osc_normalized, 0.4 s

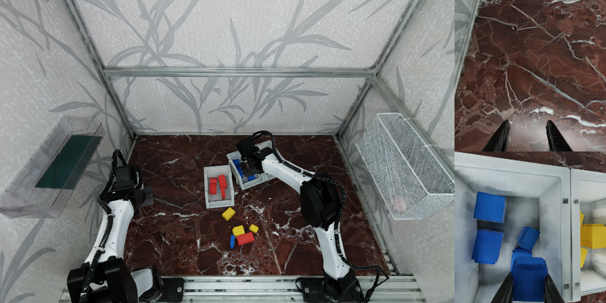R 467 -57 83, 49 -4 -87, 33 -91 23, 31. L 290 377 136, 46 12 -88, 24 -97 -1, 39. Camera -106 58 904, 63 0 -78, 0 -100 0

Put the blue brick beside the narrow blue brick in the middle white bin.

[-0.004, -0.004, -0.100, -0.025, 0.033, 0.000, 0.01, 0.000, 0.000, 0.000, 0.000, 0.000, 0.000, 0.16]
